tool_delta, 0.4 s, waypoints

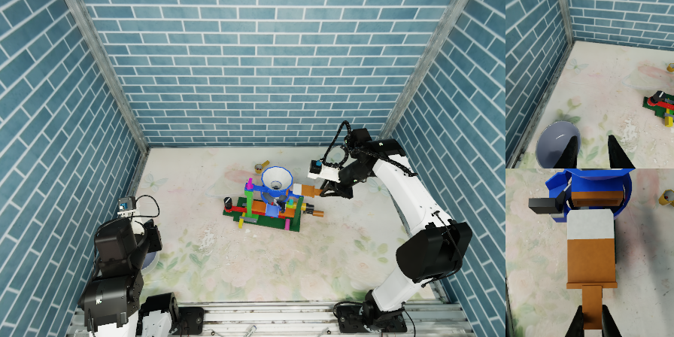R 230 663 451, -49 87 8, 17 0 99, 16. L -283 610 310, -18 53 83, 98 -1 21, 30. Camera 903, 1 77 64, 100 -1 0

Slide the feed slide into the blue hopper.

R504506514499496502498 L500500500500500500501
